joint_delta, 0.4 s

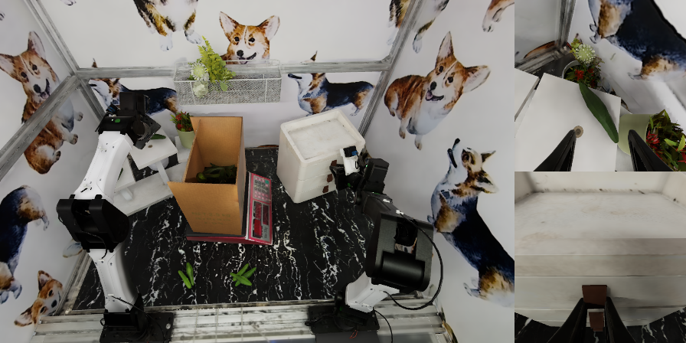R joints -20 91 51 15 -36 -15, 450 -354 190, 88 32 -34, 34 -94 0, 20. L joints -2 119 128 -52 -16 -51, 551 325 300, 71 24 -66, 63 -63 45, 58. Camera -122 -47 854, 65 -2 -76, -4 -100 -1

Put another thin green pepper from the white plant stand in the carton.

R479461481450478478497 L507521487557508508501
